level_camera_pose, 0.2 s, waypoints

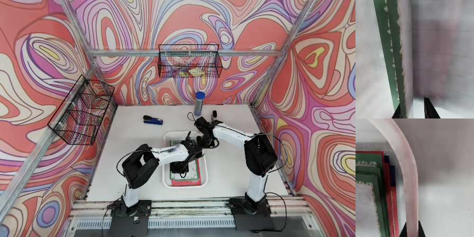R 151 822 443, -9 99 9, 100 8 5, 8. L -18 845 301, -27 96 0, 96 27 3, 21. Camera 882, 0 77 64, 100 0 0
R538706361491599509600508505008 L496711325473596500596527503021

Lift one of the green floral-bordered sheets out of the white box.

R538707358491600503600509504003 L496711326497600500600503503005
